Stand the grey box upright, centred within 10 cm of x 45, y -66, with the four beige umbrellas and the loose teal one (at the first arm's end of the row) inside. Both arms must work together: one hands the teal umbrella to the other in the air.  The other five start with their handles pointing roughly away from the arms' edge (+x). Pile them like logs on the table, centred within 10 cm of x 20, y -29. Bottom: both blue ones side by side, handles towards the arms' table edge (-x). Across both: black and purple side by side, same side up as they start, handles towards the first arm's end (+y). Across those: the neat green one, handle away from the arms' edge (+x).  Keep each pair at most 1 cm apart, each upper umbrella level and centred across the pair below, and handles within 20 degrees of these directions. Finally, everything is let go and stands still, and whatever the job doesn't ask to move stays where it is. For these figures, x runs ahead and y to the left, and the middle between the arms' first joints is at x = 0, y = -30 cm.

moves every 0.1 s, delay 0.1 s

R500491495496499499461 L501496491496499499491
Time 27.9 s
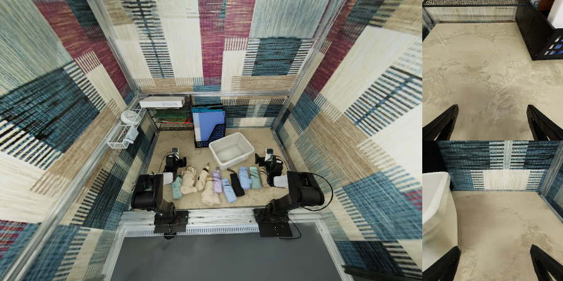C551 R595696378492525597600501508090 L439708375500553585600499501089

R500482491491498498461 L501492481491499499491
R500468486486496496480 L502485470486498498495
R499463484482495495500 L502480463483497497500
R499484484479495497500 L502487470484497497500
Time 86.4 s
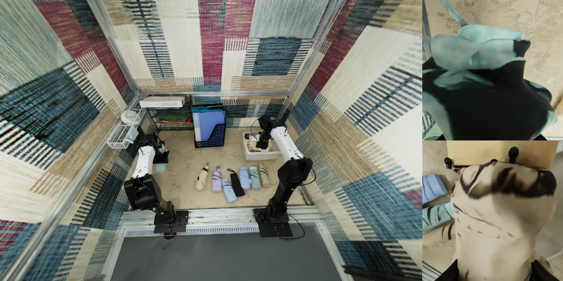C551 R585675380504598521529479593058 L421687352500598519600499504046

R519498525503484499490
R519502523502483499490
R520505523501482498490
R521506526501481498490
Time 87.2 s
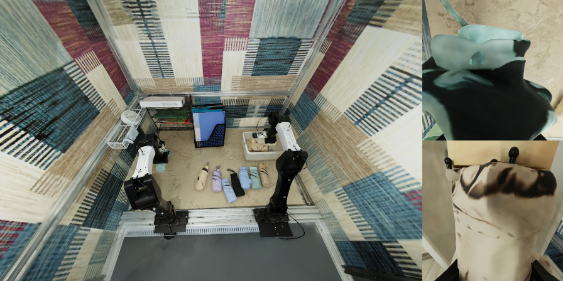C551 R603682394507598519502481598058 L421687352500598519600499504046

R502533503493494504490
R501538502492496505490
R501546500491497505490
R501551498490498505490
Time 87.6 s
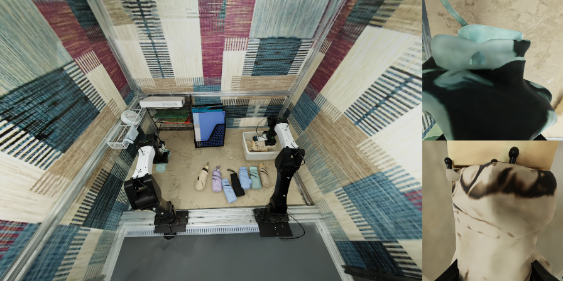C551 R606692394506599510498490599058 L421687352500598519600499504046

R500545498492498505490
R498542500493498505490
R497538500495498505490
R496535500495499505490
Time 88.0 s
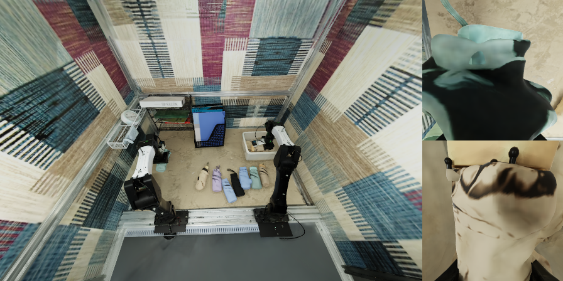C551 R607705392505600500497500600058 L421687352500598519600499504046

R496532498496499505490
R496527499497499505490
R496523498497499505490
R495520500498499505490
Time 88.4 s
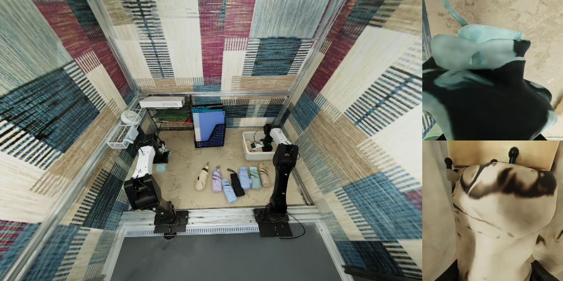C551 R607714391505600495497505600058 L421687352500598519600499504046

R495519500498499504490
R495517499499499504490
R495516499498499504490
R495516499498499505490
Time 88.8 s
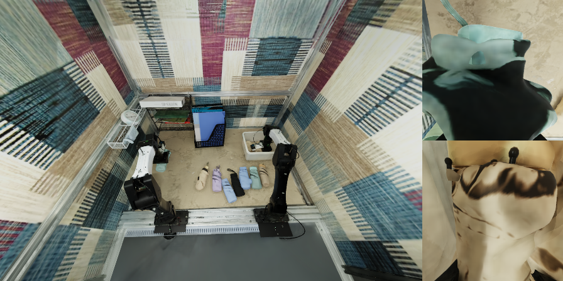C551 R608717391504600494497506600058 L421687352500598519600499504046

R495516500498499505490
R495513500499499504490
R495511500500499504490
R495511500500499504490
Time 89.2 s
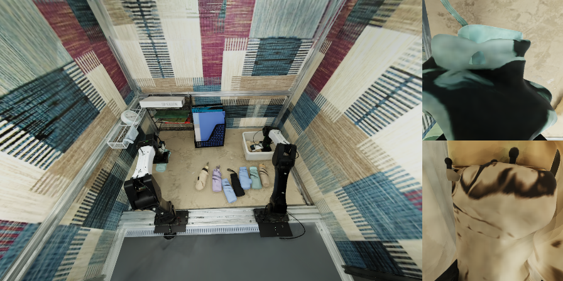C551 R607719391504600492497508600058 L421687352500598519600499504046

R495510500499499504490
R495510500499499504490
R495510500499499504490
R495509500499500504490
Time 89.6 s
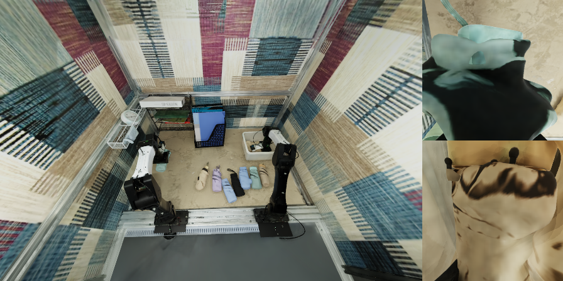C551 R607719391504600493497508600058 L421687352500598519600499504046

R495509500499500504490
R495509500499500503490
R495508500
R496508499
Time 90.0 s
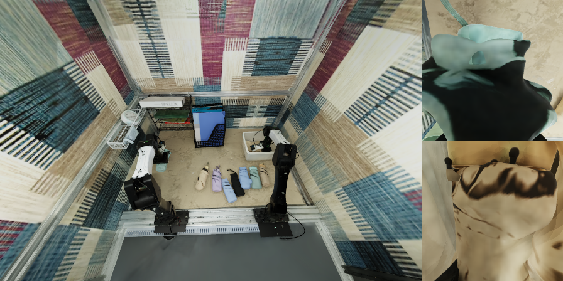C551 R607720391502600493497507600058 L421687352500598519600499504046

R497507499
R497507499
R497507499
R497507499
R497507499
R497507499
R497507499
R497506499
R497507499
R497506499
R498507499499500501514
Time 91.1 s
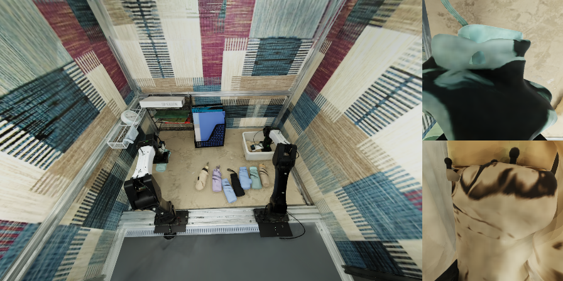C551 R607720391502600493497507600058 L421687352500598519600499504046

R497507499499500501514
R498506499499500501511
R499503500
R499503500
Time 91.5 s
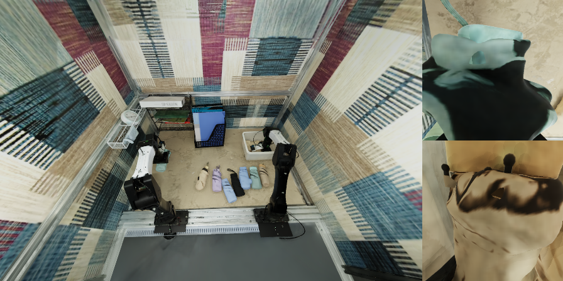C551 R607721391500600492497508600070 L421687352500598519600499504046

R499503500
R499491500
R499479501
R499459504504500499500
R500439506508500499500
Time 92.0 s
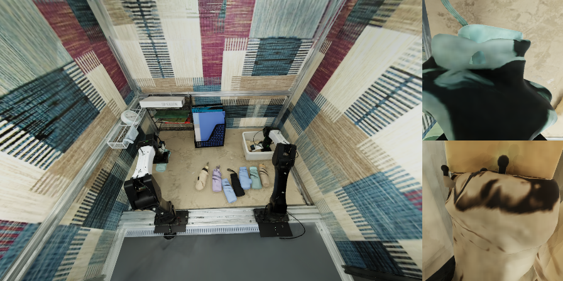C551 R607720391500600491497509600070 L421687352500598519600499504046

R501418508515500497500
R501424506515500496500
R502412505519500495500
R502427502515500496500
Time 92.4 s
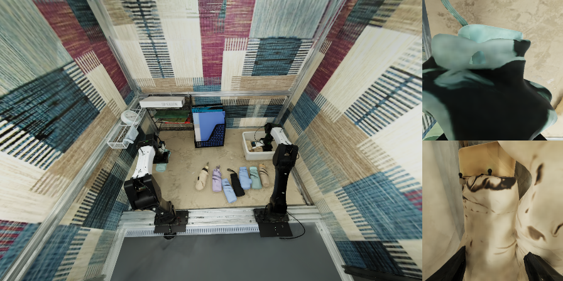C551 R606710394499600498497502600070 L421687352500598519600499504046

R500420501518501496500
R499412499520502496500
R499423497517502496500
R490419493518506497500
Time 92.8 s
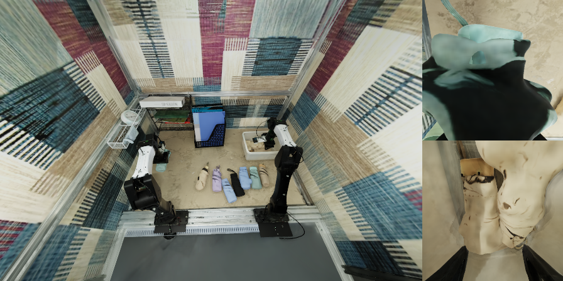C551 R606696396500599511497489599070 L421687352500598519600499504046

R481420487517511499500
R471430480514515501500
R466438475511519503500
R470451473508520503500
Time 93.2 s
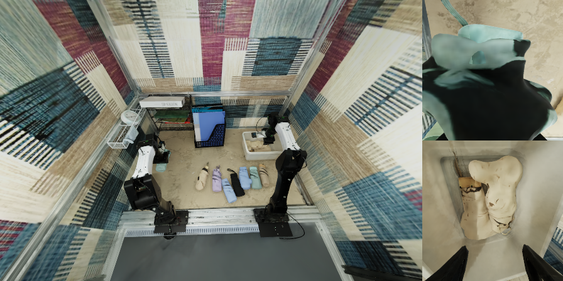C551 R598681396500597524503476597070 L421687352500598519600499504046

R471464472505522504500
R472472470502524504500
R475473472502523503500
R474473473503524503500
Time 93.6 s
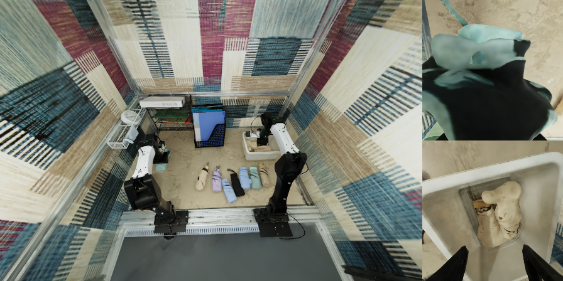C551 R585678390497597523519478596070 L421687352500598519600499504046

R474474472503525503500
R477474473503524503500
R475473474503524503500
R475474473503525503500
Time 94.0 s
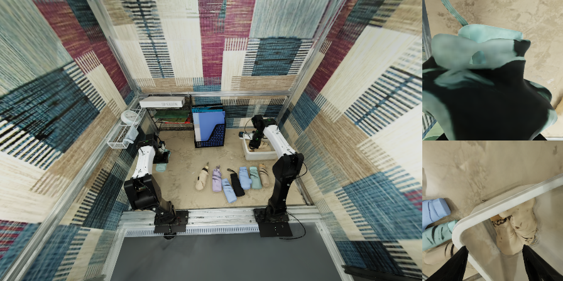C551 R573680384497598519537484592070 L421687352500598519600499504046

R477475474503524503500
R476476474503525503500
R476476474503526503500
R478476476503524503500
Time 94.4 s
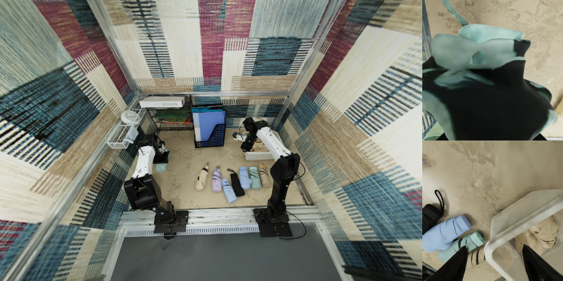C551 R561681378496599515553489584070 L421687352500598519600499504046

R477476476503524503500
R476477476504525503500
R478479477503525503500
R477481477503525503500
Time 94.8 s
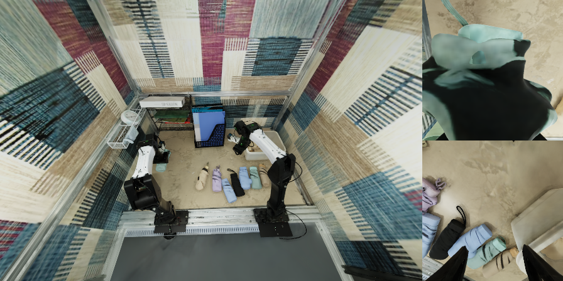C551 R549683372495599512568495573070 L421687352500598519600499504046

R476482479504525504500
R477484480504525504500
R475486481504525504500
R473485484504525505500
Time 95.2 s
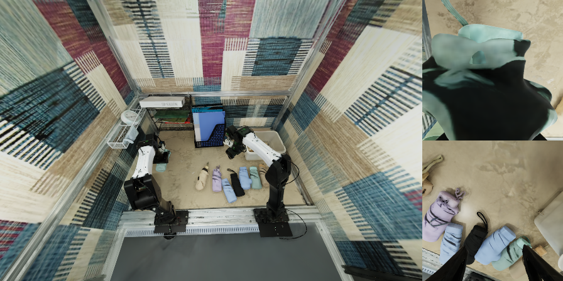C551 R538685364495599509580499560070 L421687352500598519600499504046

R474486486504524504500
R472490486503525504500
R470493486503525504500
R470493488503524504500
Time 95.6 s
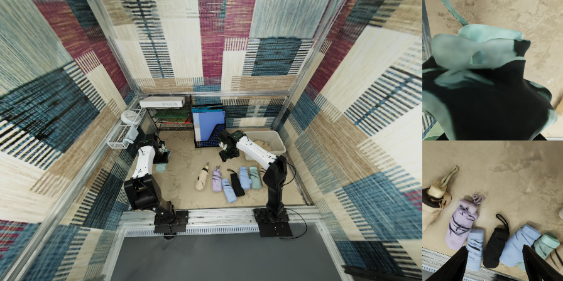C551 R527687357494600508590502543070 L421687352500598519600499504046

R469491489503525505500
R468489489503525505500
R469487491504525506500
R467486490504524506500
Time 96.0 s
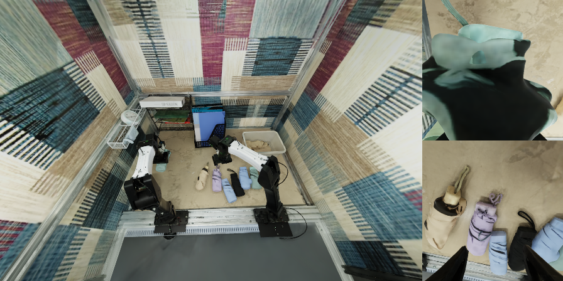C551 R516692351494600505597505526070 L421687352500598519600499504046

R466487490503525506500
R467487492504524506500
R467488491503524505500
R468488490503524505500
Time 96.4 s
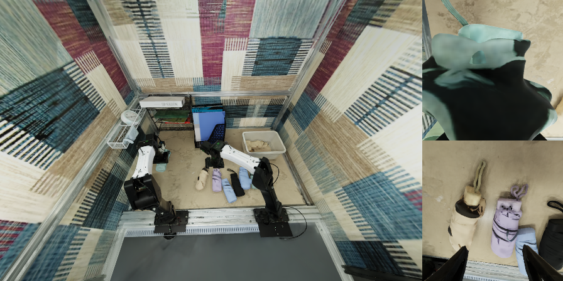C551 R503695345491600504599509507070 L421687352500598519600499504046

R469486492503524505500
R481484496503519504500
R485482498503517504500
R488481500504515503500
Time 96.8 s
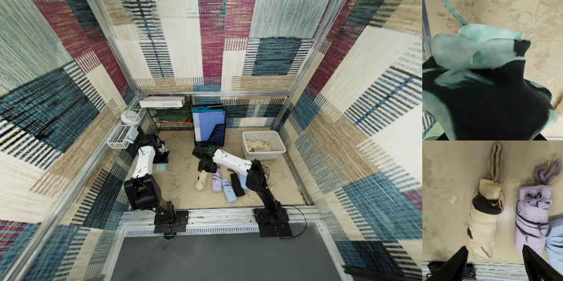C551 R493698340489599503599511490070 L421687352500598519600499504046

R487481500504514503500
R488482497504512502500
R492483497504510502500
R496481500504509501500
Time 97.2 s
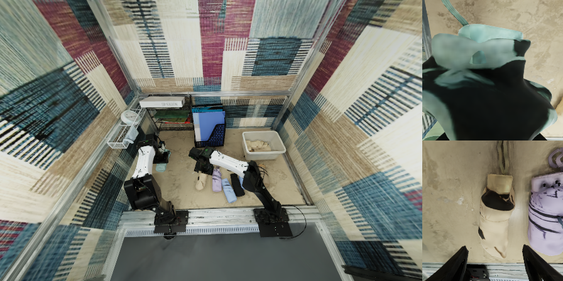C551 R487699339487599503597513480070 L421687352500598519600499504046

R497480502504508501500
R497480503505508502500
R498481501504508501500
R498481500504507501500
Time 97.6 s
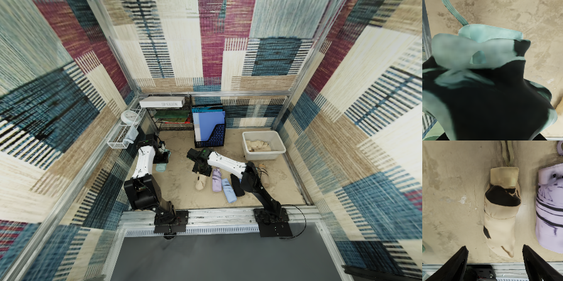C551 R485700338487599502596514474070 L421687352500598519600499504046

R499481502505506501500
R502480503505504501500
R504478504505504501500
R504478505506503501500
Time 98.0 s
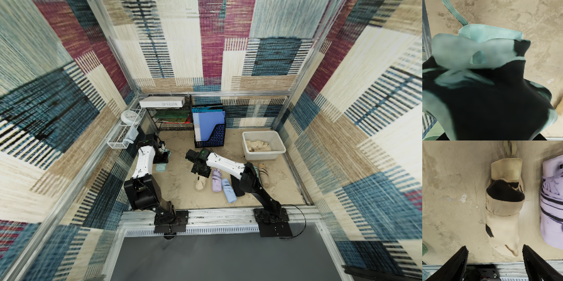C551 R483701336486599502595513471070 L421687352500598519600499504046

R505478505506503500500
R505479505506503500500
R504479506506502501500
R504483505505501501500
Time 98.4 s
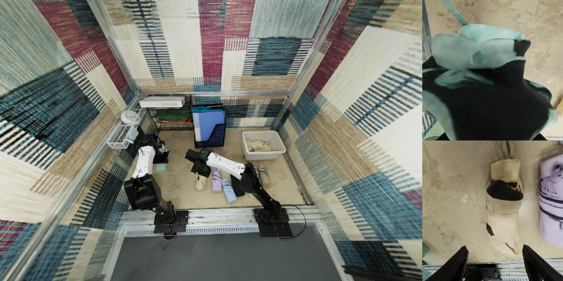C551 R483699337487599503594514470070 L421687352500598519600499504046

R503485504503501501500
R502485502503501502500
R500487502502500502500
R500492501
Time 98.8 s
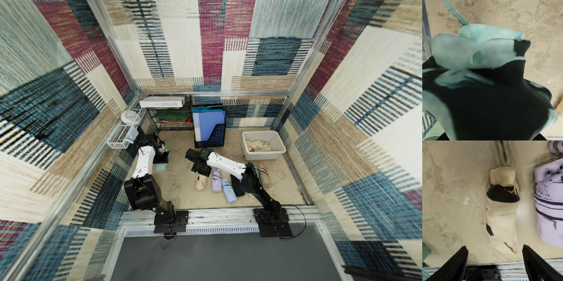C551 R484697338487599506594514469070 L421687352500598519600499504046

hold
R500503499
R500504499
R500503499
R500503499
R500503499
R500503499
R500503499
R500503499
R500503499
R501513500499498498500
R502523500498497496500
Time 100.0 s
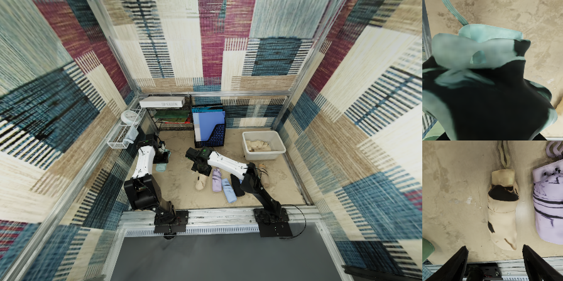C551 R484695338487599507594515469070 L421687352500598519600499504046

R503535500497496494500
R501541501496496493500
R500538502497497494500
R500542502496498494500
